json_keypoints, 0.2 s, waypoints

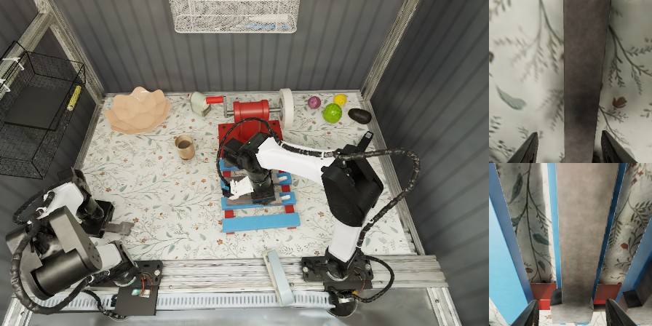R 206 -104 84, 1 -17 -99, 100 8 0, 49. L 136 398 29, -2 7 -100, 99 -15 -3, 54. Camera -177 -38 863, 54 -1 -84, -2 -100 -1
{"right": {"points": [205.0, -82.9, 201.8, 171.5, -106.2, 83.7, 240.8, -100.9, 83.5]}, "left": {"points": [137.6, 390.1, 148.6, 172.1, 392.7, 27.9, 99.2, 403.5, 29.9]}}

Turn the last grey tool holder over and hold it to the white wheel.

{"right": {"points": [207.4, -98.5, 250.3, 172.8, -102.4, 130.3, 242.4, -97.8, 130.3]}, "left": {"points": [144.0, 401.0, 139.5, 182.1, 404.5, 19.9, 109.4, 417.0, 19.9]}}
